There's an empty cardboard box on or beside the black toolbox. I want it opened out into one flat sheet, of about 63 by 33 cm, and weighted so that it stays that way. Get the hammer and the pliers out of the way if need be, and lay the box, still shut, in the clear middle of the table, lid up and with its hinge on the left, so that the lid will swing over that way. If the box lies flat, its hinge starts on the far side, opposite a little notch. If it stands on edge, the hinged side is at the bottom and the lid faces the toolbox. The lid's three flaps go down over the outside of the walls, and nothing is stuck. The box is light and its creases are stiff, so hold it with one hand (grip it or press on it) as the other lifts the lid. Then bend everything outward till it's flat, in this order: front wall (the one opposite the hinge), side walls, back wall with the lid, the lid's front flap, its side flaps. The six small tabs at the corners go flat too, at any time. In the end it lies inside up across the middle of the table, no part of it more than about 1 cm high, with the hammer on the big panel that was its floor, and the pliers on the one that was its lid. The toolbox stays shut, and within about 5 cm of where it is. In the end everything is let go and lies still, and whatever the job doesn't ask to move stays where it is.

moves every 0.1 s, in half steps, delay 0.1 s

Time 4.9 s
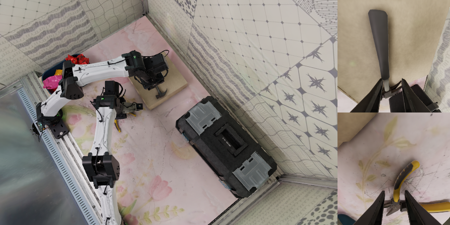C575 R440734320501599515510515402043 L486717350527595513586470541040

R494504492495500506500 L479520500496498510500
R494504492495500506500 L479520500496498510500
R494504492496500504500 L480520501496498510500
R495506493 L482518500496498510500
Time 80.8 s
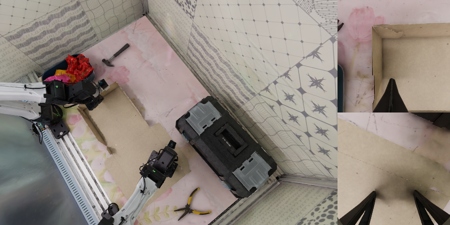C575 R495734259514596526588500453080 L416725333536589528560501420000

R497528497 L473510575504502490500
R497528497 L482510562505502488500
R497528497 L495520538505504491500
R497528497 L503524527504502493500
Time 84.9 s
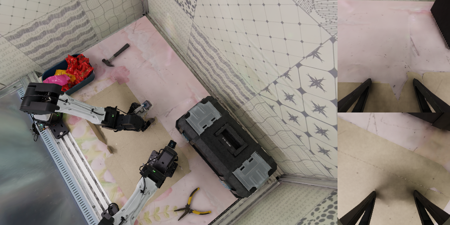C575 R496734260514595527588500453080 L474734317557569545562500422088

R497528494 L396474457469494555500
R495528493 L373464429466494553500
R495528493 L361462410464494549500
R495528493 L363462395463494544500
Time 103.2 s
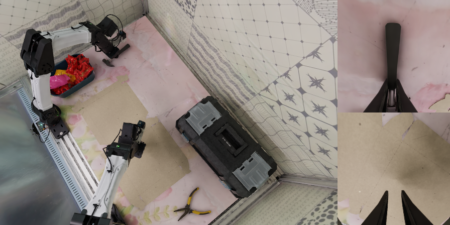C575 R461725278507598519594500466029 L425735400514598514573499432017

R397492617499470499500
R396494616499468499500
R395498613497468500500
R397500609496466499500
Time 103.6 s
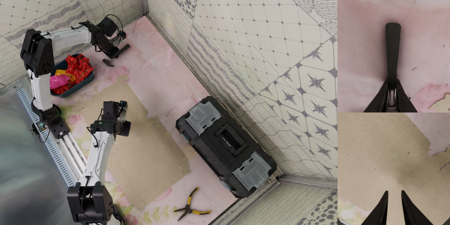C575 R443725300503598521599500483029 L425735400514598514573499432017

R426530573493472499500 L500476500
R452560535491480498500 L500454500
R481564497489488498500 L501432501
R493550493493492499500 L503418503
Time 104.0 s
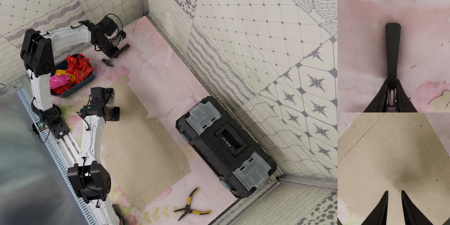C575 R431728314501597522600500495029 L425733399513598513573499432017

R499526499497494500540 L501432501
R499512504501496501540 L499450499
R497504506501496501522 L496462496
R497506503 L499464499506500497490
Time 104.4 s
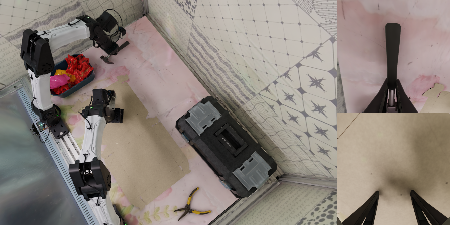C575 R431734312501598519600499497068 L425728400512599511573499432017

R497506500 L502464504507500495490
R497506500 L503466506508500494490
R497506500 L503474506507500495490
R497506500 L502488504
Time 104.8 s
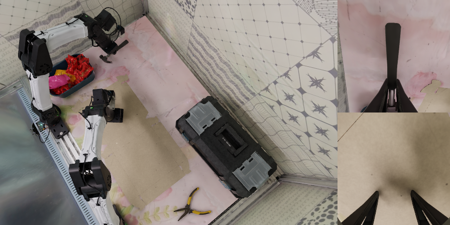C575 R431734313501598519600499497068 L425725399513598512573499432017

R499504499
L499510499
L499510499
L499510499
L499510499
L499510499
L500508497
L500508500
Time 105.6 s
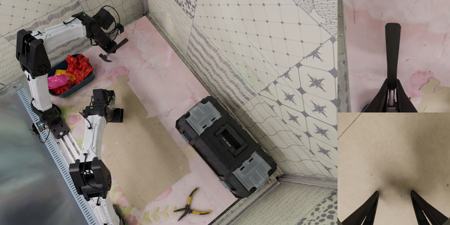C575 R431734313501598519600499498068 L425722400514598514573499432017

L500506500
L500506500
L500506500
L500506500
L500506500
L501506499
L500506500
L500506500
L500506500
L500504500
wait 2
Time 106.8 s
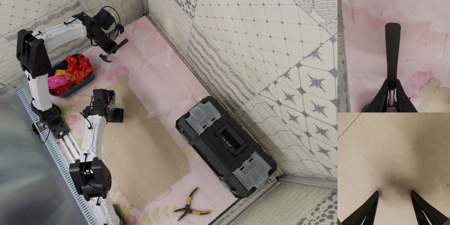C575 R431734313501598519600499498068 L425723400514598514573499432017

hold
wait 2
R504454490 L518496468500508500490
R510406480500502500500 L539494436500516500490
R545390444503514500500 L557490398500526500490
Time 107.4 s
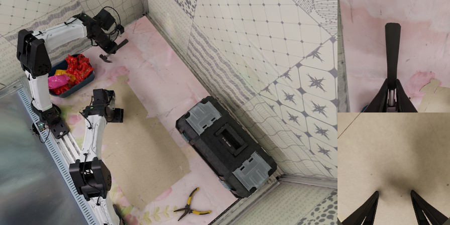C575 R431734312501598518600499498068 L425724398513598513572499431017

R578380417508524500500 L570476375503534497490
R613390386514536499500 L572456366507534493490
R630404388521544497500 L570450369509532490490
R634428390522546496500 L567456369508532488490
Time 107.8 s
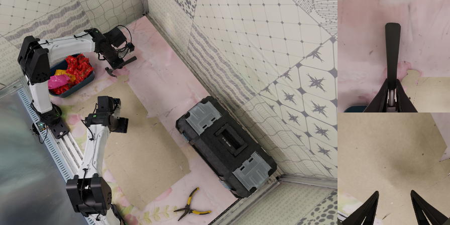C575 R442724296503599513599499488068 L436727377512599507557499418017

R632444393521546495500 L564466366505530491490
R637450387522548493500 L562472359504532493490
R645452378521550492500 L563474352504532493490
R648454369519550490500 L560472344504532493490
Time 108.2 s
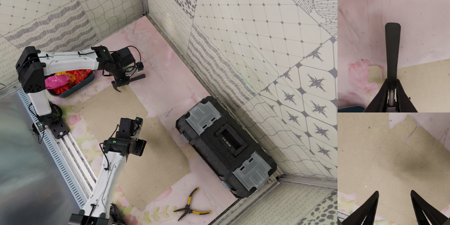C575 R464719274506599515593499464068 L447725353515599505538499408017

R646460365517548491500 L557470338502532491490
R640470360514542491500 L551472336502532491490
R636480356510540492500 L547472335502530491490
R624486359508534494500 L541472338502528491490
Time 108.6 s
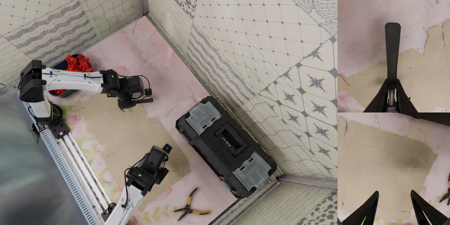C575 R489716250514598515577499436068 L456725324516599501516498401017

R615488367508530494500 L543474342502526491490
R608490374507526493500 L540478351501524493490
R605490377507524493500 L535490357501524496490
R608492380504524493500 L527498360501524501490
